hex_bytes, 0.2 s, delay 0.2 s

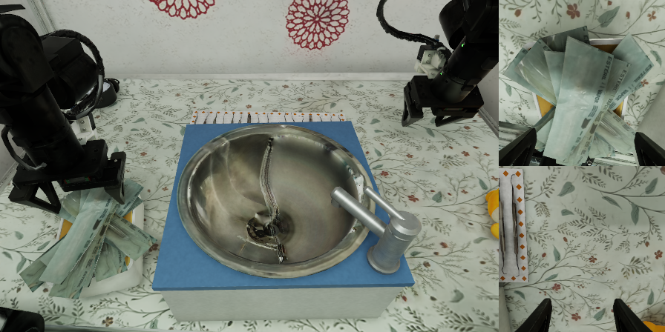R 332 369 477, 3 95 31, 100 -1 -4, 59. L -252 365 285, 0 100 -1, 98 1 17, 91. Camera 486, -1 72 70, 100 2 0

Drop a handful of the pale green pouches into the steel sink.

7FE7FA8048008008005A67FF7FF80480080080005C
